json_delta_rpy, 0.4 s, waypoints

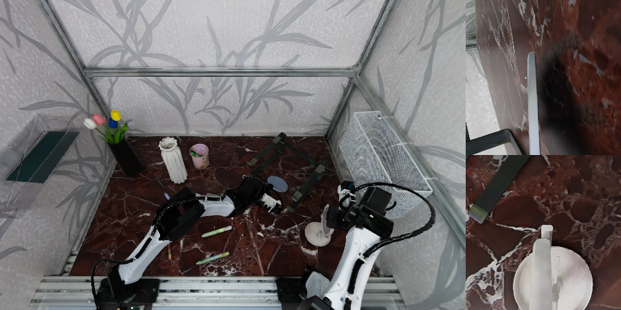R 190 -390 188, 51 -2 -86, -18 -98 -8, 10. L 392 -220 41, 59 -69 -43, -27 34 -90, 5. Camera -119 -54 885, 64 0 -77, 0 -100 0

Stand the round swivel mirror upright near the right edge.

{"right": {"position": {"x": 1.1, "y": -0.1, "z": -0.5}, "rotation": {"roll": 0.0, "pitch": -0.4, "yaw": 0.0}, "grip": 0.34}, "left": {"position": {"x": -5.8, "y": 7.1, "z": -19.2}, "rotation": {"roll": 5.6, "pitch": 5.5, "yaw": 0.8}, "grip": 0.05}}
